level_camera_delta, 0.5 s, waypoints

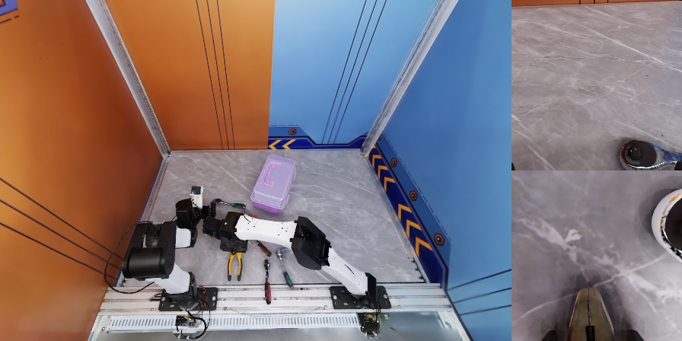R -84 857 324, 0 99 13, 100 0 -7, 42. L -233 804 514, 15 39 91, 99 -3 -15, 93. Camera 873, 0 76 65, 100 1 0

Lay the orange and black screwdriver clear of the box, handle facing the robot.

R505460500501500501499 L500500500
